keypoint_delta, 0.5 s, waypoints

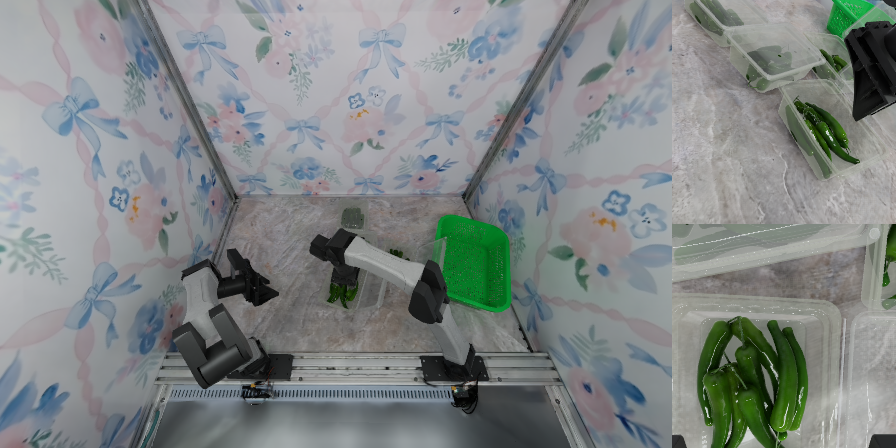R 31 788 350, 19 96 20, 95 -12 -29, 33. L -219 758 331, 80 41 44, 59 -39 -71, 74. Camera 886, 0 78 62, 100 1 0

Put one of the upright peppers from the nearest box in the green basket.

R509519533504504482509499471 L500500500500500501499500501
